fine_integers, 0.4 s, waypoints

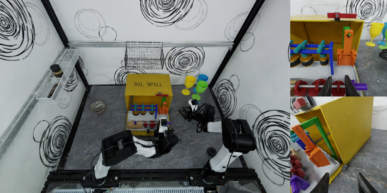R 402 -216 119, 65 71 -26, 67 -70 -25, 48. L 289 -54 148, 99 0 -14, 0 -100 1, 21. Camera -119 63 901, 64 -2 -77, -1 -100 1
40184,-21587,11933,-20095,-5884,-13684,4804,28880,-5423,14813,23681,105,20480,2114

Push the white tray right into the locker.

39629,-19737,14728,-20707,-1549,-12413,3486,25906,-994,10519,26419,-347,17114,1130
